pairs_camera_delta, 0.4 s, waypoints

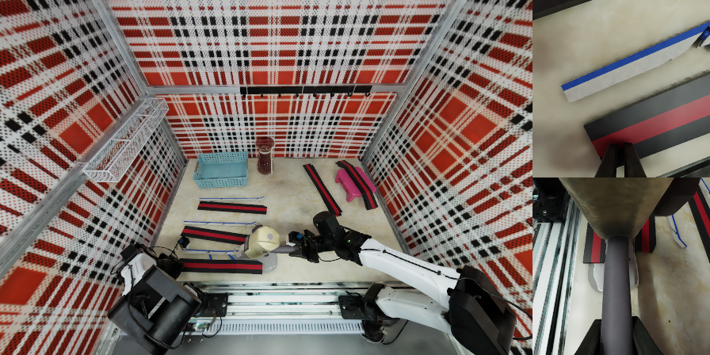R 99 278 666, -77 40 51, 4 -76 65, 24. L -351 364 711, 12 42 90, 90 33 -28, 6. Camera 798, 0 -64 -77

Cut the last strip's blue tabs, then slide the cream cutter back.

R: position x=-78 y=-23 z=-5 rotation rx=+4.9 ry=-0.7 rz=+3.0 grip=-24 | L: position x=+8 y=+11 z=+5 rotation rx=-0.2 ry=+0.9 rz=+0.8 grip=+1
